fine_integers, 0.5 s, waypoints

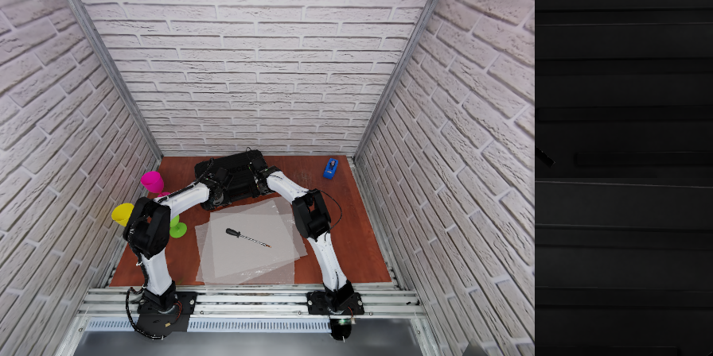R 471 -28 51, 36 12 -93, 33 -94 0, 69. L 399 173 66, 37 15 -92, 33 -94 -1, 70. Camera -123 -50 891, 63 -1 -78, 0 -100 1
47087,-2765,5112,-29809,-5089,-5851,6853,39887,17292,6640,-29539,-4988,-6152,7023

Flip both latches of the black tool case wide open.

48059,-2570,5632,-29720,-5231,-6234,6900,40479,17781,6161,-29607,-4684,-6092,6936
